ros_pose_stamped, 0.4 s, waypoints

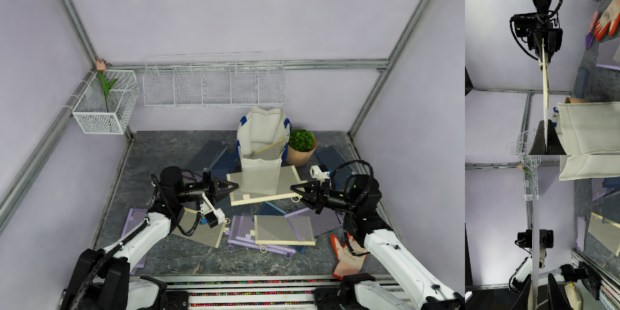R 255 -127 282, 33 94 -4, -6 -2 -100, 15. L 265 55 285, 12 -99 -1, -7 0 -100, 2. Camera -109 70 900, 63 -2 -78, -2 -100 0
right_pose: {position: {x: 0.2552, y: -0.1271, z: 0.2817}, orientation: {x: -0.708, y: 0.141, z: -0.099, w: 0.685}}
right_gripper: {position: 0.0152}
left_pose: {position: {x: 0.2651, y: 0.0554, z: 0.2846}, orientation: {x: -0.066, y: 0.707, z: -0.704, w: 0.019}}
left_gripper: {position: 0.0023}

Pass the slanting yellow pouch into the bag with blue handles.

right_pose: {position: {x: 0.2632, y: -0.1296, z: 0.2845}, orientation: {x: -0.703, y: 0.160, z: -0.109, w: 0.684}}
right_gripper: {position: 0.0000}
left_pose: {position: {x: 0.2649, y: 0.0545, z: 0.2859}, orientation: {x: -0.062, y: 0.706, z: -0.705, w: 0.023}}
left_gripper: {position: 0.0000}
